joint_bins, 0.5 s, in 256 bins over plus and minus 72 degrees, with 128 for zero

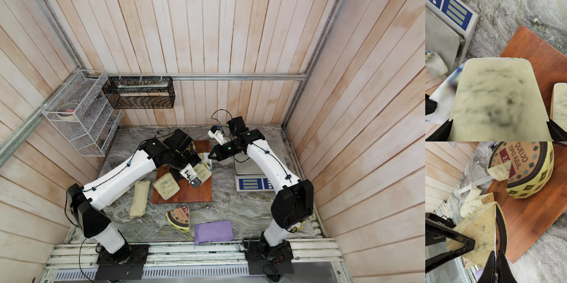R joints 21 96 91 -56 -39 -3, 332 -69 241, 12 73 -68, 59 -60 -54, 1. L joints -43 98 98 -64 7 102, 282 11 220, 22 -39 -89, -49 75 -45, 87. Camera -114 -66 890, 63 -2 -77, -2 -100 0

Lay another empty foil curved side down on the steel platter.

127 129 124 132 128 127 0 128 126 132 122 128 128 227
